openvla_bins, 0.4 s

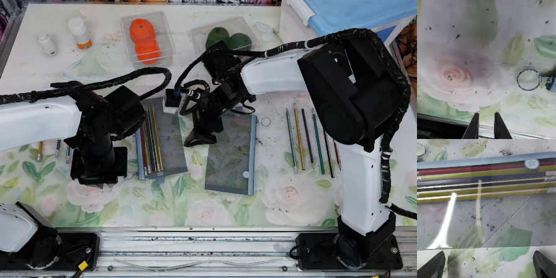R -53 -29 799, -66 46 59, -13 -85 51, 90. L -219 95 697, -11 59 80, 99 -3 17, 16. Camera 704, 2 -48 -88

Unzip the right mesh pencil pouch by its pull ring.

129 129 130 128 131 129 243 127 124 123 130 128 126 43
